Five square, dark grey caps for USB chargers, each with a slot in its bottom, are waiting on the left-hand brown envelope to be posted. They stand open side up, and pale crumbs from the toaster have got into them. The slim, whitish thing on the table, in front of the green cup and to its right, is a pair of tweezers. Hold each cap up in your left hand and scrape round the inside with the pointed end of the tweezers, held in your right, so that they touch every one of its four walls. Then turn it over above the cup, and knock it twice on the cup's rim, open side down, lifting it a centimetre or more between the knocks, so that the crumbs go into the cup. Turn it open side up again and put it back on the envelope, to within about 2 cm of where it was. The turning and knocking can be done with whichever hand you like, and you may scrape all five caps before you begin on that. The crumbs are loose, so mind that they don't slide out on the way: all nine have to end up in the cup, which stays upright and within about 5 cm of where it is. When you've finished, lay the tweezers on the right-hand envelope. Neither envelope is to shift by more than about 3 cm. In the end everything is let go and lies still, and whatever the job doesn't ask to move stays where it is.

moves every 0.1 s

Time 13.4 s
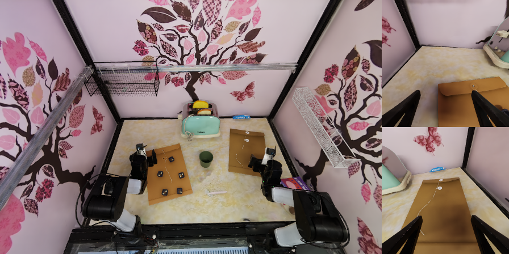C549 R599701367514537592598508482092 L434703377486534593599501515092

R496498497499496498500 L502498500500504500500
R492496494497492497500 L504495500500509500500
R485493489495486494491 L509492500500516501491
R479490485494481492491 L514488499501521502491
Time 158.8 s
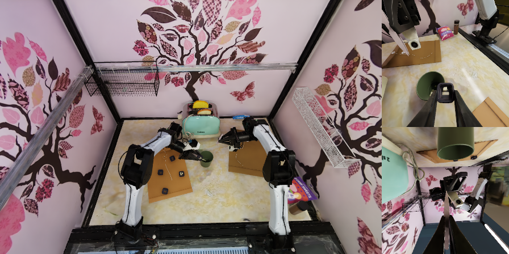C549 R537677377402520494506497400009 L513695364585545474469503405030

R473495486504492499492 L524495511495507498490
R476496487504493499492 L519496505495506498490
R481496489503494498492 L514496500495505498490
R484498491503495498492 L512495500496504498490
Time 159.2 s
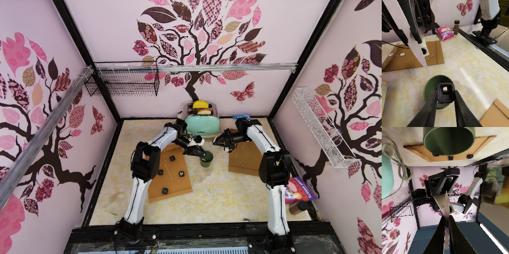C549 R529677373403520487513497401009 L518696369584545469465501406030

R487498492503496498492 L511495498496504498490
R490500494503497498492 L511495497497503498490
R491501494503497497492 L510495495497503498490
R492501495503497497492 L508495494497502497490
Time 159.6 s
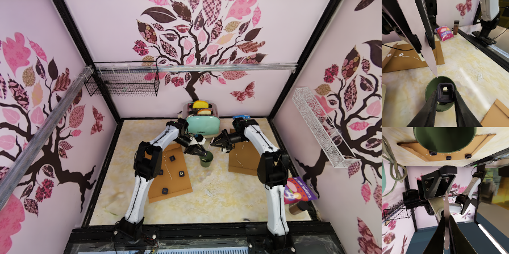C549 R527677371404521484516497401009 L519696370583545467463500407030

R491502494503497497492 L507495495498502497490
R490501494503497497492 L507496496498502497490
R492501495503497497492 L507496496498502497490
R495500497503498498492 L507496496498501497490
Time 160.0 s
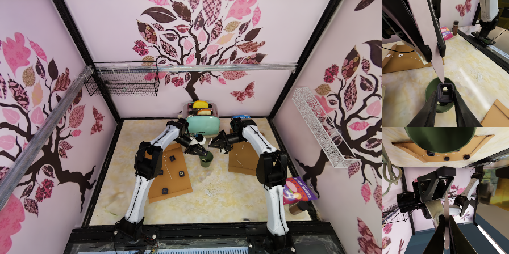C549 R524677370404522482518497402009 L519696370583545467463500407030

R498499498503499498492 L506496496498501498490
R499499499503499498492 L504497497
R499499499503499499492 L502498498
R499499499503499499492
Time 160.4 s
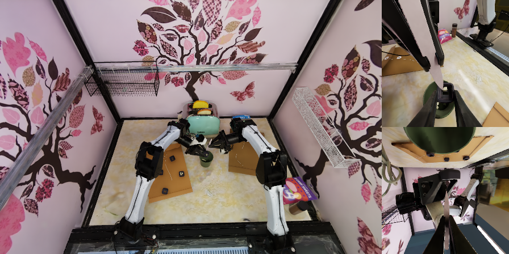C549 R524678370404523482518498402009 L521695368583543465462499408030

R498498499503499499492
R498498499
R499497500
R499497500
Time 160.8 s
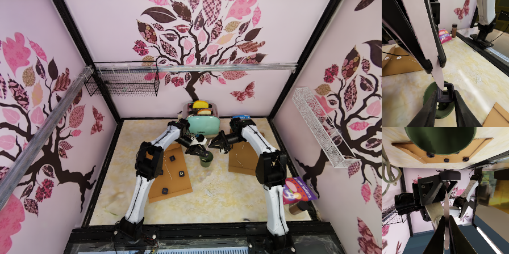C549 R524678370405524481519499402009 L521695368583543465462499408030

R500497500
hold
hold
R497507498499499495492
R494514496499499490492
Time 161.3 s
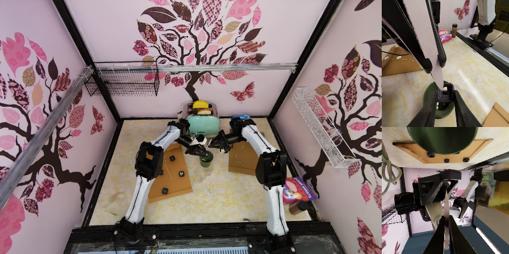C549 R523678369405526481520500402009 L521695368583543465462499408030

R492518495500498488492
R492519496502498487492
R496516498502499490492
R499513500502500493492
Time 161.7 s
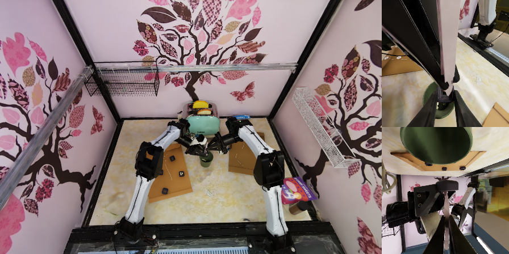C549 R521682368409536478523500403009 L521695368583543465462499408030

R501509504504500497492
R500506507508499499492
R497504509512497501492
R495504511517496503492
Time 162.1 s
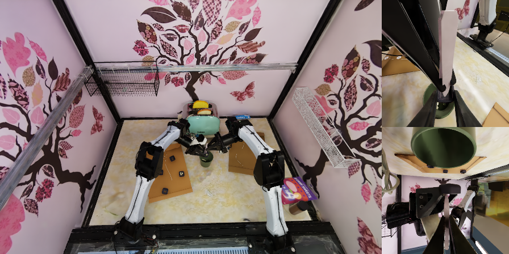C549 R521683369410539480524506403009 L521695368583543465462499408030

R492503507512497503492
R490504502505498502492
R491504497496500500492
R492503492490501499492
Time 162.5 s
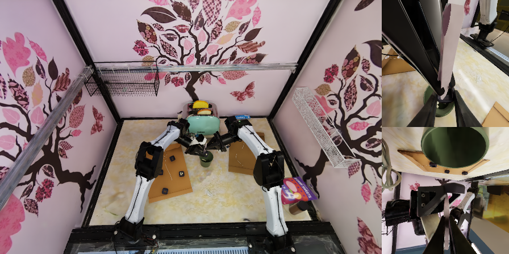C549 R520683369410539480525509404009 L520695369583543465462499407030

R495503489484502497492
R499503487480503496492 L501498499
R505503489479505496492 L501498499
R511504494480506495492
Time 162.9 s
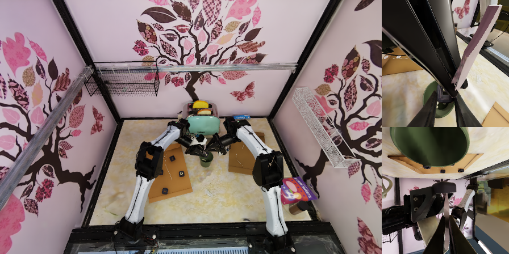C549 R519683366411540477524497403009 L521695368583543465462498408030

R514504498485506496492
R516505499487506496492 L499498502
R515505504494504498492 L499499503
R514505508501503500492 L499499502
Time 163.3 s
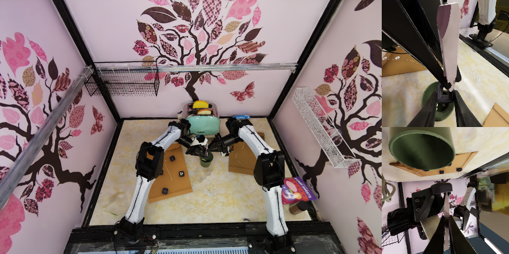C549 R522683366411540477520489403009 L521695367583543464461499408030

R509505510508500502492 L499499502
R504505512514498504492
R498505512518496504492
R493505512520495505492
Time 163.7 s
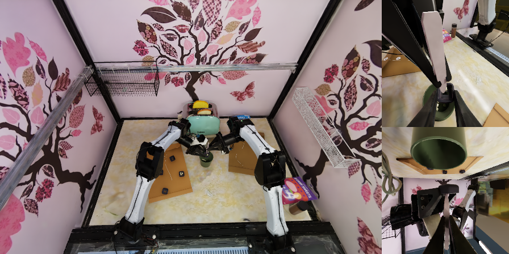C549 R523683369410540480522502402009 L521694368583543465461499408030

R491504509516495504492
R491504507512496503492
R490504505510497503492 L500501498
R493504505507498502492 L501501497
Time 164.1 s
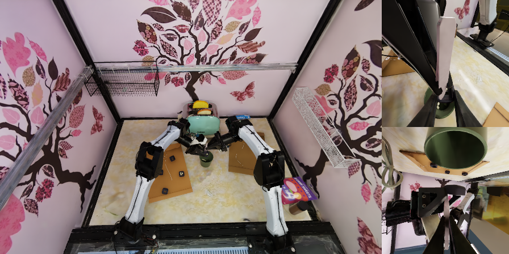C549 R521683370410540481525512404009 L521694369583543465462500408030

R497503502500500501492 L501501497
R500502498493502501492 L501501498
R501501496489503500492 L500501498
R500501497490503500492
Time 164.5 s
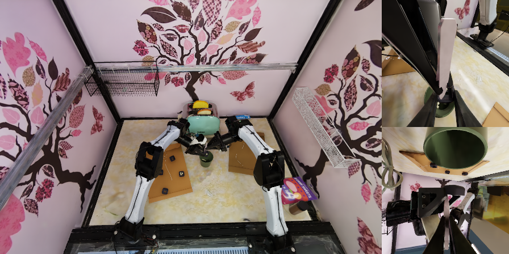C549 R520683369410540481525510404009 L521694369583543465462499407030

R500501497492502501492
R500501498494501501492
R500501498495501502492
R500501499496501502492
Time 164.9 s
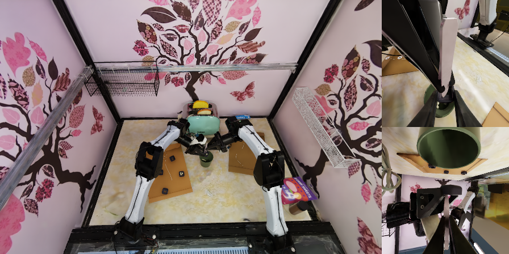C549 R521683369410540480524506403009 L520694369583543465462499407030

R500501500496501502492
R500502500497501502492
R500502500
R500503500
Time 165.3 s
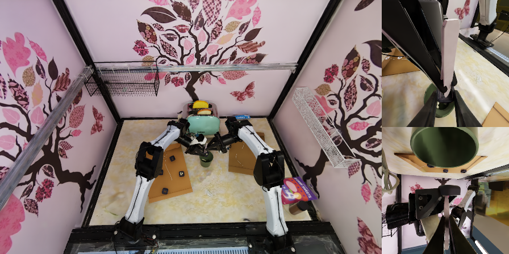C549 R520683368410538479524503403009 L520694369583543465462499407030

hold
R501500502
hold
hold
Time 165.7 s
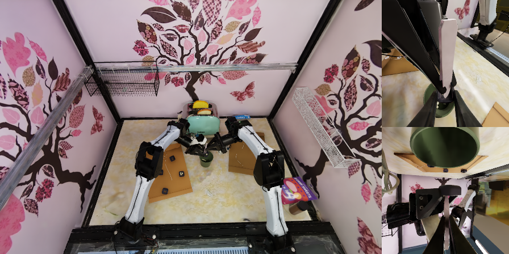C549 R520684369409537480523504403009 L520694368583543465462499407030

hold
R496499503506498501492
R493498506513496503492
R492498502508497502492
R491497498501498501492
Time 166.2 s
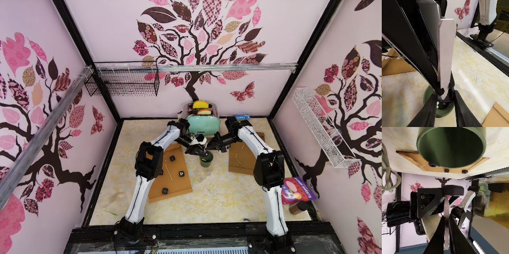C549 R520684369409537480524507403009 L520695368583543465462499407030

R493497493493500500492
R495497490487501498492
R499498488483502497492
R503499487480503495492
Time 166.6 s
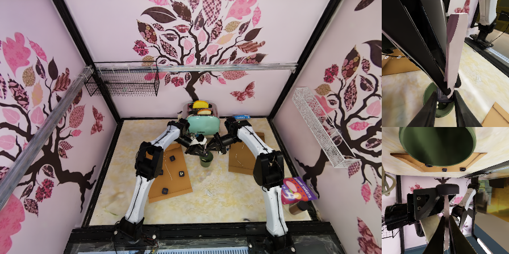C549 R520683367410537478523498403009 L520695368583543465462498407030

R509500492483504495492
R513501496486505495492
R514502499491504496492
R514502502495503497492 L500500503
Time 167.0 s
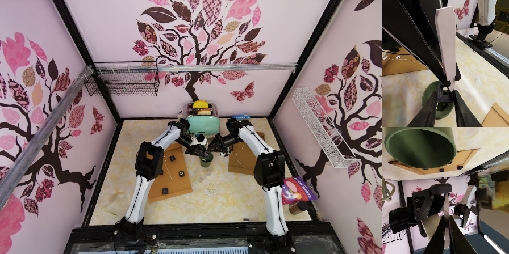C549 R522683366410536478519488403009 L521695368583543465462498408030

R511501506503501500492 L500500502
R508501509509499501492
R502501510515497503492
R498501512520496504492
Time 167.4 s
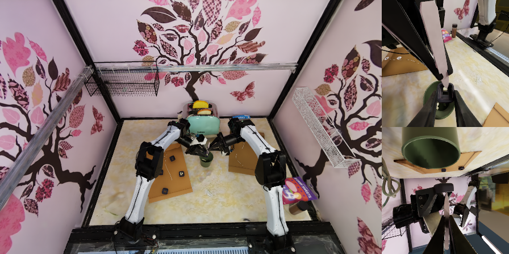C549 R523683368409536480520495402009 L521694368583543465462499408030

R493501511521495504492
R489501509520494504492
R487500504514495503492
R485500501511495503492
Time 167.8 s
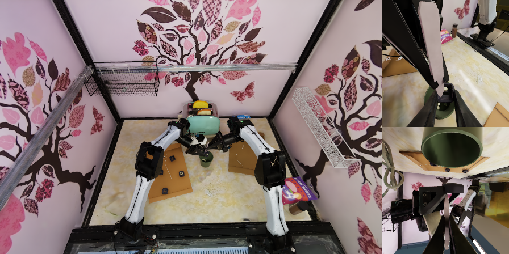C549 R522683370409536481523509403009 L521695369584543465462500408030

R486499497503497501492
R488499494496498500492
R494494493490500503492
R500488493486502505492
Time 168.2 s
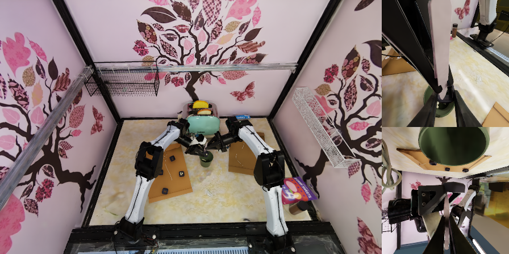C549 R520682369408535480523507403009 L520695369583543465462499407030

R503482497487503509492
R507480502489504512492
R518483510493506510492
R531488518495509507492
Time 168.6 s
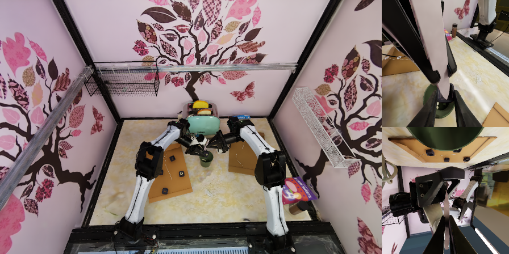C549 R522677370405524481519501402009 L521695368583543465462499408030

R529493517496508504492
R530496516497508503492 L500500501499496499490
R529498514498508502492 L500500501498493499490
R531499515499508501492 L501496502497487499490
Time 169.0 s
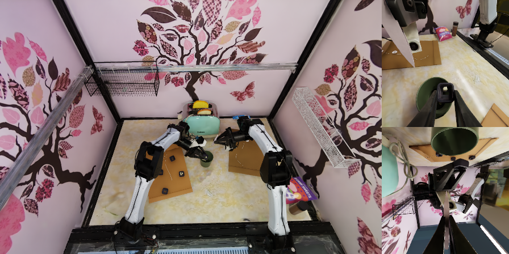C549 R533676375403521491510500400009 L520700366583543465466491406030

R531500515499508501492 L503484508501484497490
R525498512500507500492 L505477512504486496490
R522498510499506500492 L507476516506488495490
R518498507500505500492 L507482516505489496490
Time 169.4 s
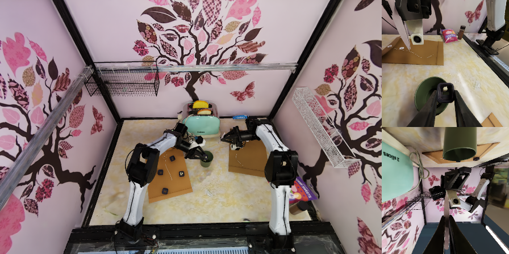C549 R542677380402521499501499400009 L520698366588541475478488403030

R517497506500504500492 L505488512503490498490
R514497505500503500492 L505488511504492498490
R515496505500503500492 L504486512506493498490
R513496505500503500492 L503485511506494498490
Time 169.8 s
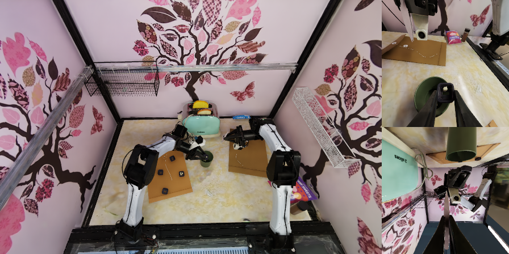C549 R546676381402521502498499400009 L520698366589540479485484402030

R511499504 L502485510506494499490
R510500503500502500492 L502486510506494499490
R508500503 L502486509507495499490
R506502503 L503487509505489499490
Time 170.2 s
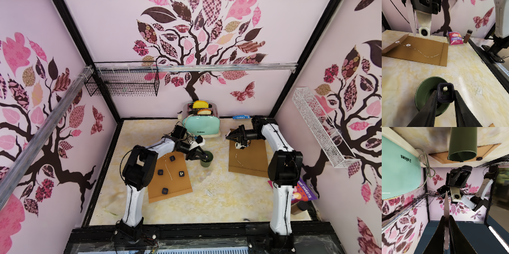C549 R549675382402521504496499400009 L520698366590540484490483402030

R504503502 L503487510503483499490
R502503502 L503486511501477499490
R502504502 L505481517502474498490
R502504502 L506478521503473498490
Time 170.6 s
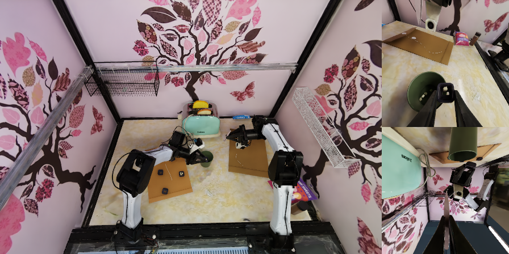C549 R549675382402521504496500400009 L520701363591542494505475403030

R502504502 L506478523503472497490
R502504502 L505478524504474497490
R502506502 L504478523504477497490
R501507501 L502478522506483497490
